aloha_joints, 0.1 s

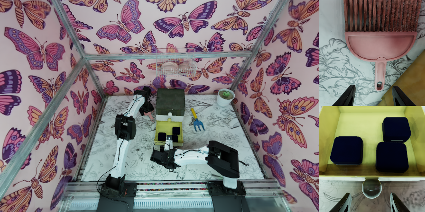R joints 72 111 63 -28 46 70, 228 13 45, 72 -6 -69, -8 -100 0, 57. L joints -15 145 138 -74 2 -43, 504 161 64, 13 -7 -99, 46 -88 13, 51. Camera -105 61 898, 63 0 -78, -1 -100 -2
[-0.262, 2.539, 2.402, -1.291, 0.030, -0.750, 0.55, 1.257, 1.940, 1.107, -0.491, 0.795, 1.230, 0.61]

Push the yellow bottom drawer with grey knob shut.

[-0.262, 2.539, 2.402, -1.291, 0.030, -0.750, 0.54, 1.243, 1.947, 1.094, -0.442, 0.788, 1.201, 0.61]
